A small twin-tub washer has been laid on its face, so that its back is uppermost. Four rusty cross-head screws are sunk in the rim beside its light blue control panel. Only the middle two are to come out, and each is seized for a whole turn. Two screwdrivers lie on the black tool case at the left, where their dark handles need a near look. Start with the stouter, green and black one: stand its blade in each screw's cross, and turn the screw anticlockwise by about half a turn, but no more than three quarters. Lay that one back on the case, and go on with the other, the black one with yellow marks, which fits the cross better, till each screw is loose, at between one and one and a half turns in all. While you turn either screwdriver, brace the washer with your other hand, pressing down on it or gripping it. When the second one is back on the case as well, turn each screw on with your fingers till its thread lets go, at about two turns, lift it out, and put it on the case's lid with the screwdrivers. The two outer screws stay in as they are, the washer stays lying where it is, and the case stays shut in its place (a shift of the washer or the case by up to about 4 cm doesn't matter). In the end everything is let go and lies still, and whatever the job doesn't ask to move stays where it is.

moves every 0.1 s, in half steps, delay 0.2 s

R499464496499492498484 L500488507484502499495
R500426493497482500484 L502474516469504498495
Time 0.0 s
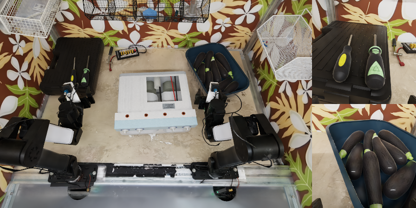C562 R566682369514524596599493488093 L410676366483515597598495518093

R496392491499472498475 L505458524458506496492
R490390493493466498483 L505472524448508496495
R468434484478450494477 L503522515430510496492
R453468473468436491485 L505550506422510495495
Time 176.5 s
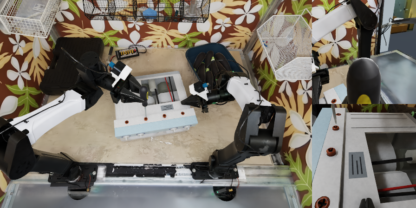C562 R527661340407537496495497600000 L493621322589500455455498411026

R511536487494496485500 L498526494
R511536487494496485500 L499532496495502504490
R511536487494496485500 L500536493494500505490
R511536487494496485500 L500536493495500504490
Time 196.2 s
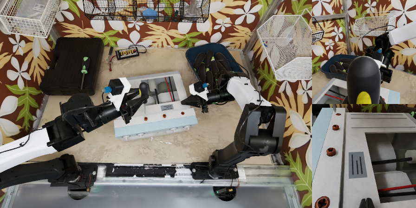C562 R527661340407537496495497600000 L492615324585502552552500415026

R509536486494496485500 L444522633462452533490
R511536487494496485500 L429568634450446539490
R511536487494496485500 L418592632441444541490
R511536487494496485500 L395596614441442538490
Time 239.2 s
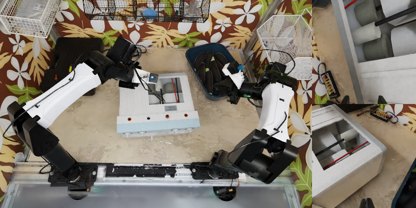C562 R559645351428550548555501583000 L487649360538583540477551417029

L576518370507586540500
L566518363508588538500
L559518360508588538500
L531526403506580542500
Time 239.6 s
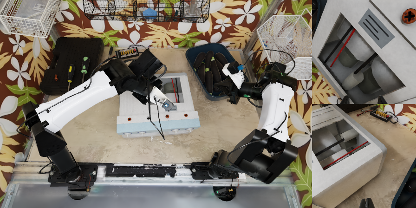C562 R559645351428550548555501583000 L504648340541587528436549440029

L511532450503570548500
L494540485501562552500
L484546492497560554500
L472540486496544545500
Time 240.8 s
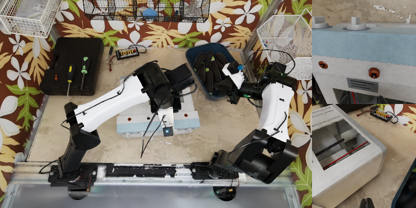C562 R559645351428550548555501583000 L513652326522597512403522495029

L498508497
L500506497
L502504499
hold
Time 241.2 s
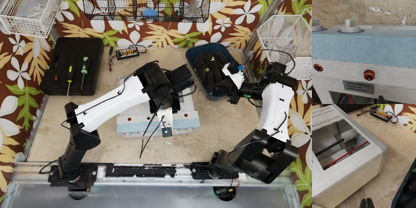C562 R559645351428550548555501583000 L513653325520597511402521495029

hold
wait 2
L502518499498500504500
L499534498494500509500
L499542498494500512500
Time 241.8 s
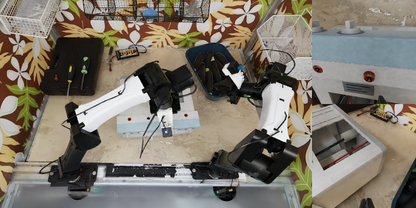C562 R559645351428550548555501583000 L513653325520598510402520495029

L500540500495500511500
L500528500498500507500
L501518502498500504500
L504508502
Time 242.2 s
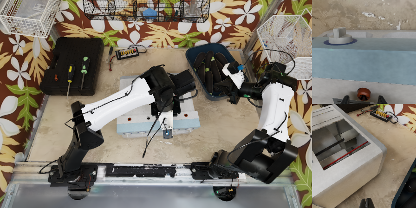C562 R559645351428550548555501583000 L512660325513599507401514495029

L501508502
L504508502
L505508504
L504508502
L504508502
L504508502
L504508502
L504506502500500500478
L504504502500500500478
L504502502493452498489
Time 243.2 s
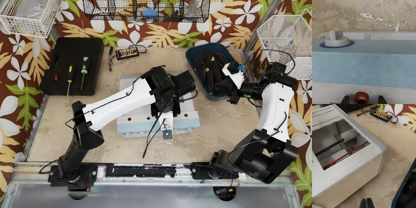C562 R559645351428550548555501583000 L512660325512599506401513495024

L501502502486402495495
L501500502481358491495
L501500502477336489495
L502500503476324488490
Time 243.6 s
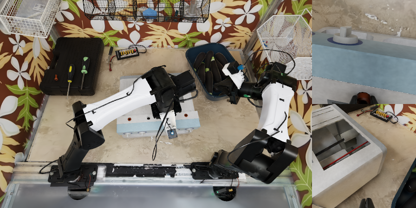C562 R559645351428550548555501583000 L512660325513599506405514472013

L502500503475318486490
L504500502473314487490
L501500502473310487490
L501500502473308487490
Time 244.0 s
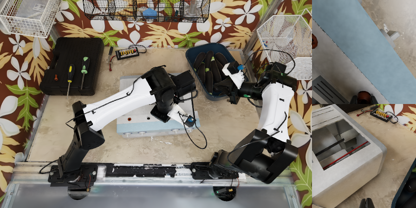C562 R559645351428550548555501583000 L512660325513599506453511413013

L501500502473304487490
L502500503472302486490
L502500503472300486490
L501500504471298487490
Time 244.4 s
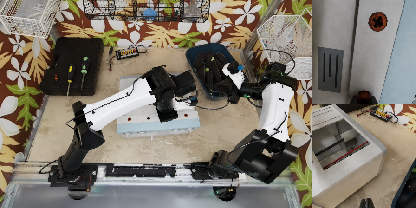C562 R559645351428550548555501583000 L512660324513599506533502406013

L501500504471296487490
L501500504471294487490
L501500504471290487490
L499500506469286485490
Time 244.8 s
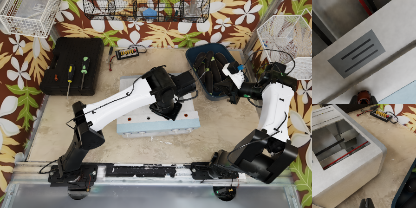C562 R559645351428550548555501583000 L512660324513599506591491460013

L500500507469282485490
L500500507476328488490
L500502507483374490490
L500502507491418494518
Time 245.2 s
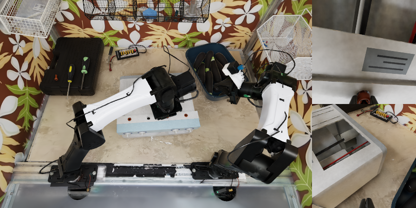C562 R559645351428550548555501583000 L512660324513599506591486538013

L499502506495454496518
L498502507497474500514
L498498507500484500500
L496498508503490500500
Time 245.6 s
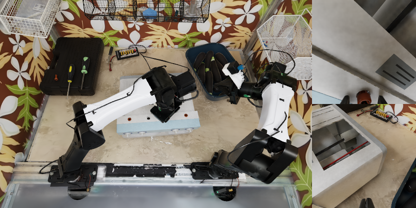C562 R559645351428550548555501583000 L513660323514599505569487571029

L498498507503494500500
L498494507512548503500
L498488507521598505500
L498488507528642507500
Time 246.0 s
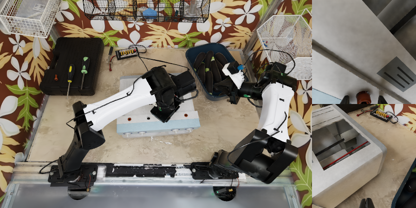C562 R559645351428550548555501583000 L513660324514599505566487574030

L498488507532664509500
L496488505533676511500
L496490505533682511500
L495490504534686512500
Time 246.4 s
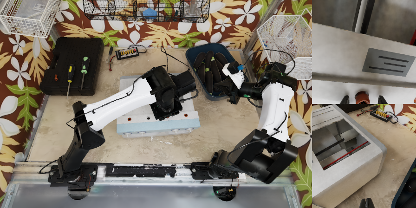C562 R559645351428550548555501583000 L513660324514599505596485524030

L495490504534688512500
L495490504534690512500
L495490504534692512500
L495490504537694513500
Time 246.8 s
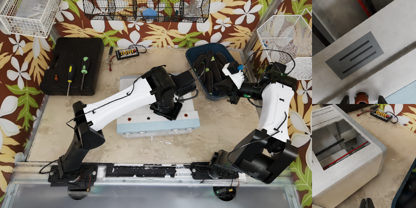C562 R559645351428550548555501583000 L513660324514599505583491444030

L495490504537696513500
L495490504537698513500
L498486504535700511500
L496488501535702514500
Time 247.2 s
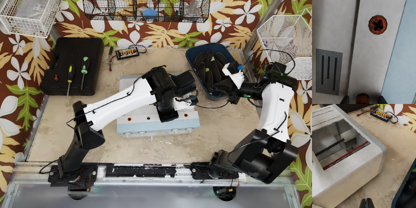C562 R559645351428550548555501583000 L513660324514599505515503401030

L494490502535706514500
L494494502535708517500
L496498501533710515500
L498500501525662514500
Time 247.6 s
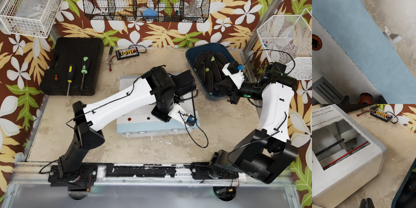C562 R559645351428550548555501583000 L513660325514599506437513423030

L498502501517616510500
L498502501510572507478
L497502500505540504478
L499500498502524503489
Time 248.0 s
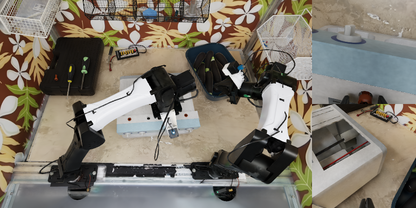C562 R559645351428550548555501583000 L513660325513599506403514481024

L500500500501516502495
L500500500501512502495
L500500500501510502495
L499500498493458498490
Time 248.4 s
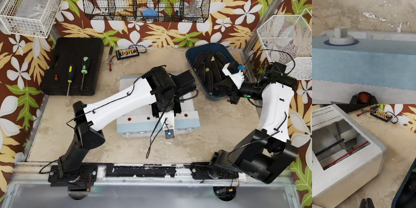C562 R559645351428550548555501583000 L513660325513599506401513491013

L499498498485406493490
L500498500480360490490
L500498500476334488490
L502498499475322486490
